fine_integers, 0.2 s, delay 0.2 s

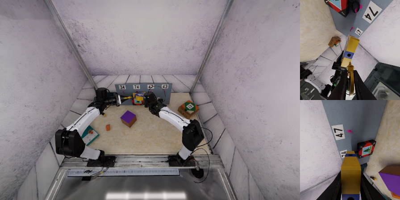R 424 -40 278, 87 24 -44, -47 8 -88, 30. L 390 120 313, 47 -84 -27, 68 15 72, 12. Camera -142 -67 893, 66 0 -75, 0 -100 0
42387,-4012,27756,-15243,14320,-6831,2993,38963,12016,31289,15032,10656,-1579,1181

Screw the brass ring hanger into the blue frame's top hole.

42388,-4012,27755,-15270,14298,-6850,0,39745,10863,30704,14997,10409,-1777,0
